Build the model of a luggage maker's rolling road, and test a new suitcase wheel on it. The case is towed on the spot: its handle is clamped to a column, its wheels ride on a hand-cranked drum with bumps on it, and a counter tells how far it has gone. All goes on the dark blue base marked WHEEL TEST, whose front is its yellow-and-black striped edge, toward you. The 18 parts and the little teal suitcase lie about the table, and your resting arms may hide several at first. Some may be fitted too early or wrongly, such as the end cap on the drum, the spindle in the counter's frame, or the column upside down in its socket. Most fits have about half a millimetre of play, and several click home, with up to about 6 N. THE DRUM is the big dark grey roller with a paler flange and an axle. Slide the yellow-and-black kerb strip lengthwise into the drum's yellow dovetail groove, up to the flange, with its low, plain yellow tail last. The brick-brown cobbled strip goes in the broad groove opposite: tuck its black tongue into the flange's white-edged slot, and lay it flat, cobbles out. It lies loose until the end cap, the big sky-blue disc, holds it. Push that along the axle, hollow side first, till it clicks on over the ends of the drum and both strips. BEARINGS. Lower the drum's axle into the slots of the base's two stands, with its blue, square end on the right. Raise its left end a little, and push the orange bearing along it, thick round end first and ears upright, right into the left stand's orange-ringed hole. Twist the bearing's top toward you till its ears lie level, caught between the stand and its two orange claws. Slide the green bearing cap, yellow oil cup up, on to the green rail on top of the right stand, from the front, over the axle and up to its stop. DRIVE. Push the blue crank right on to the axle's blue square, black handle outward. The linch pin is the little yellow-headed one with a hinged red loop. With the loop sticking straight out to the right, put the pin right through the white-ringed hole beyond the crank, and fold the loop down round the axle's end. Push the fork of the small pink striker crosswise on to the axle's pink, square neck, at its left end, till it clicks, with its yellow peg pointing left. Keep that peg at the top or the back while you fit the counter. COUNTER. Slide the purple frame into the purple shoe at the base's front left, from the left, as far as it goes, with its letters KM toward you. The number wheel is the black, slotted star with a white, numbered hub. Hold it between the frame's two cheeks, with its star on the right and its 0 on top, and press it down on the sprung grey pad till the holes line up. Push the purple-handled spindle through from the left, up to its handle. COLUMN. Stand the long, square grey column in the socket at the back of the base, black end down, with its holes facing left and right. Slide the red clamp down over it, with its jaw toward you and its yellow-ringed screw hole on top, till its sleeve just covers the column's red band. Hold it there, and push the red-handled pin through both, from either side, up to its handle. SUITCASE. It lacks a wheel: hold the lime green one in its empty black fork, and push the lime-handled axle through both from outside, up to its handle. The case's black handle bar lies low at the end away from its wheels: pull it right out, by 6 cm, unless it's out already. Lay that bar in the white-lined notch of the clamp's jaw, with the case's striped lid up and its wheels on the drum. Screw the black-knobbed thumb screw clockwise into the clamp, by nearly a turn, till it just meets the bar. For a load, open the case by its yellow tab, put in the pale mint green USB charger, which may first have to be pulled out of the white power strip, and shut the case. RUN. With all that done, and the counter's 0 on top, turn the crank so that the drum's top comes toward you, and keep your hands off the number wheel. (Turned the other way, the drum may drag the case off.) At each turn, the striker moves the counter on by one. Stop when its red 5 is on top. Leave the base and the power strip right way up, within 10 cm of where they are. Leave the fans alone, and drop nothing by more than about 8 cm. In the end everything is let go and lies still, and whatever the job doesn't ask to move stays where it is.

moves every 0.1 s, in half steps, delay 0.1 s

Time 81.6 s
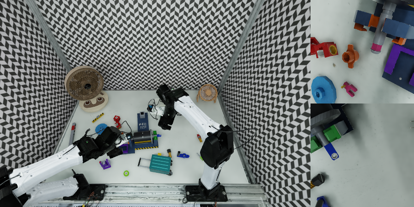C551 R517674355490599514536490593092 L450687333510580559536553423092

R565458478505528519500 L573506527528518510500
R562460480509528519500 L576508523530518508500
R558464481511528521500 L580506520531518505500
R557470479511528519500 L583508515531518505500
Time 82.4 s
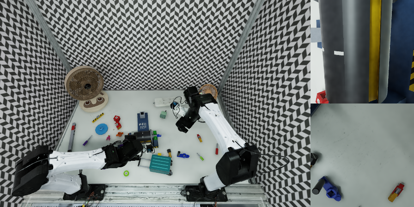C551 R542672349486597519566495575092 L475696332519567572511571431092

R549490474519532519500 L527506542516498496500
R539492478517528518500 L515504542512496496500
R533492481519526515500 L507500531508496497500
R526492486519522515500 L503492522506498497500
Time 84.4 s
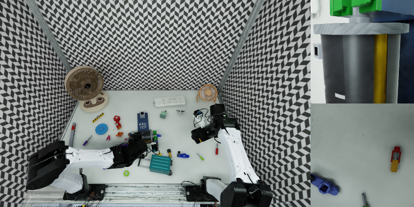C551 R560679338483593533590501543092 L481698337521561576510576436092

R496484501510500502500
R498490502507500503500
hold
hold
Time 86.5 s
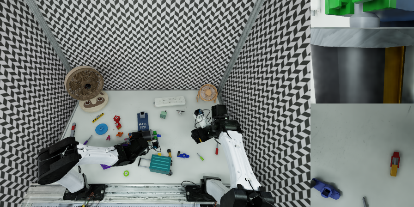C551 R560677339481591538590501543092 L481702343519559579511578439092

L510506513
L510508511
L510508511
L510508513
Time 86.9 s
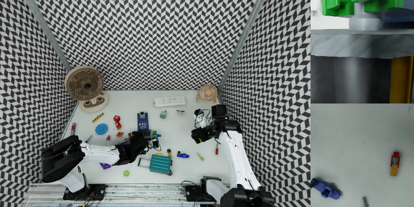C551 R560677339481591538590501543092 L481703345519559579511579439092

L510506511
L509504507
L509500503
L508498501
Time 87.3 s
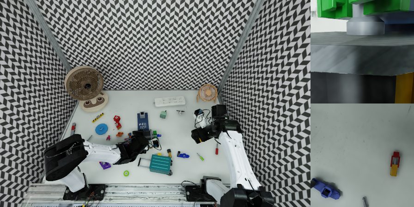C551 R560677339481591538590501543092 L481704346519558579511579439092

L506500501
L506500499
L504500499
hold
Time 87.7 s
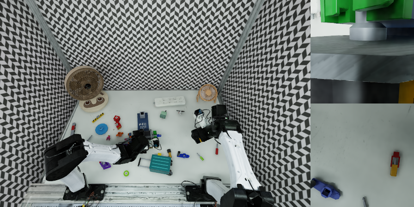C551 R560677339481591538590501543092 L482704346520558579511578439092

hold
hold
hold
L498502500500498500495
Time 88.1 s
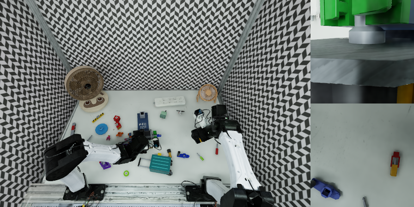C551 R560677339481591538590501543092 L483704346521558578511578439092

L498502500500498500495
L498502500500498500490
L498502500500498502490
L498502500500498500490
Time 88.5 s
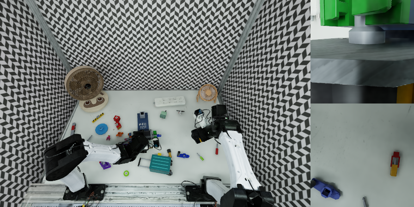C551 R560677339481591538590501543092 L483704346521559578511578439082

L498500500500498500490
L498500500500498500490
L498500500500498500490
L498500500500498500490
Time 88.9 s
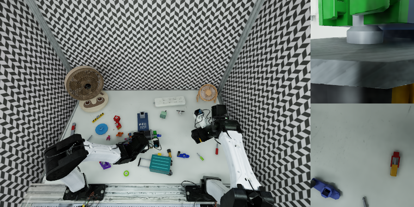C551 R560677339481591538590501543092 L483704346521559578511578439072

L498500500500498500495
L498500500500498500495
L504498499500500500495
L510498498500500500505
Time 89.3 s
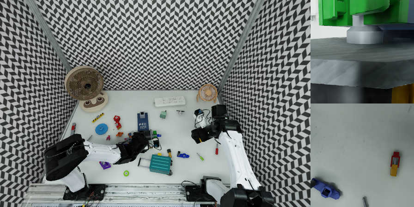C551 R560677339481591538590501543092 L483704346521559578511578439072

L512498498
L508500501494500499500
L505500505486500498500
L506500501473502496500
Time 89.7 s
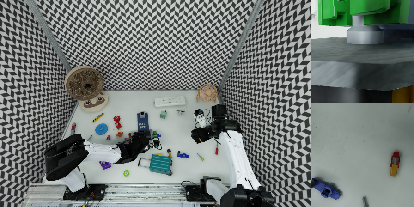C551 R560677339481591538590501543092 L483704346520560578511577438072

L508500501463504494500
L508502499454506491500
L508502497449506488500
L508502497447504486500
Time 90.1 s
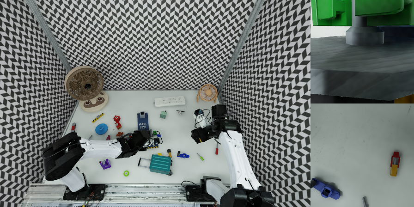C551 R560677339481591538590501543092 L483704346519572567510566426072

L507502495447504486500
L509504495447502486500
L509502495447502486500
L509502495447502486500
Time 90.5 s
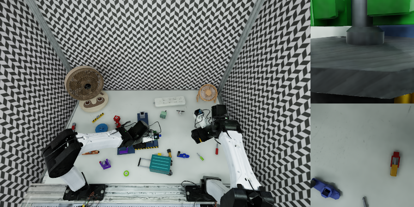C551 R560677339481591538590501543092 L483704346522586545510544411072

L509502495449502486500
L509502495449502486500
L509500495449502486500
L509500495449502488500
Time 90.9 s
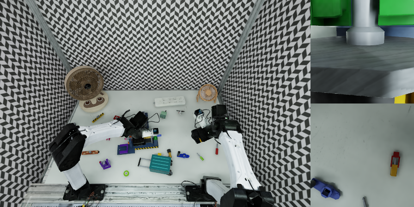C551 R560677339481591538590501543092 L483705345526594521512518402072

L507498495451502487500
L508498497451502487500
L508498497451502487500
L508498497453502487500
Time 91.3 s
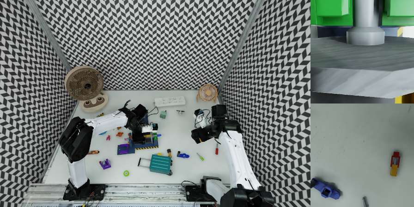C551 R560677339481591538590501543092 L483705345528596495512491401072

L508498497456502489500
L506498499462502490500
L506498499468500491500
L506498501480500491500
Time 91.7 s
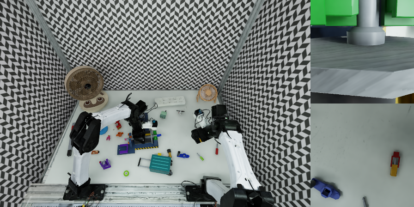C551 R560677339481591538590501543092 L483705344530592473511469406072

L506500501491500491500
L507500503495500493500
L507500503497500492500
L507500503497500492500
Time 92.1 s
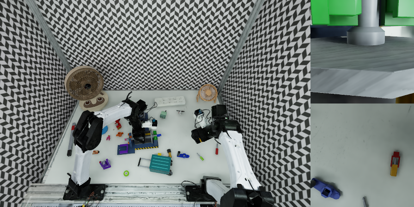C551 R560677339481591538590501543092 L483705344531590469511464407072

L507500503497500494500
L507500503497500494500
L505500503499500494500
L507500503
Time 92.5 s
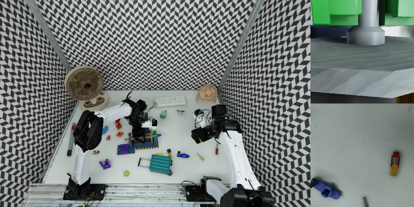C551 R560677339481591538590501543092 L483705344532589468510463408072

L507500503
L505500503
L505500503
L505500503
L505500503
L505500503
L505500503
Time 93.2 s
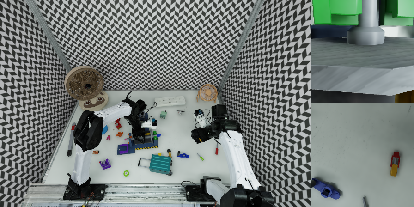C551 R560677339481591538590501543092 L483705344533589467510462408072

L505500503
L505500503
L505500503
L502500500500500500500
L498500498
L498500498498500500521
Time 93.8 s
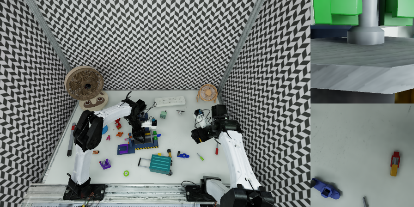C551 R560677339481591538590501543092 L483705344533588467510462408072

L498500498498500500521
L493500491497500505513
L484500476490502512500
L482502473490502512500
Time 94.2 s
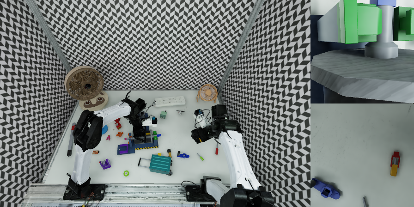C551 R560677339481591538590501543092 L485705347538588471509465407092

L482502474490502512500
L479490479492502511500
L475480484490502512500
L470462492491502509500
L468446503493502509500
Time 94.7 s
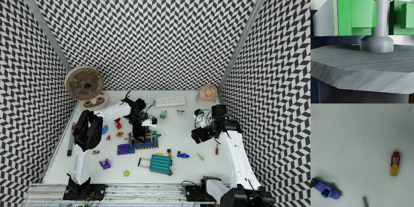C551 R560677339481591538590501543092 L484703347536588469510464407092

L460440506493502509500
L456438503493502509500
L462460490491504509500
L471482480489504510500
